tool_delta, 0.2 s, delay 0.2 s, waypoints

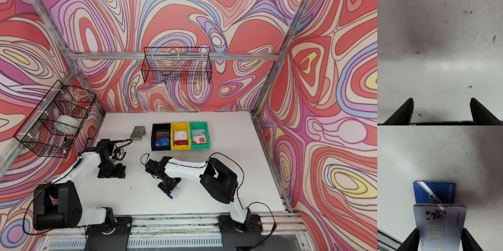R -89 865 288, 2 100 -1, 62 -1 78, 53. L -376 835 337, 1 100 0, 100 -1 0, 71. Camera 908, 0 77 63, 100 0 0

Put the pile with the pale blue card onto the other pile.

R514494512501502500496 L500500500500500498501
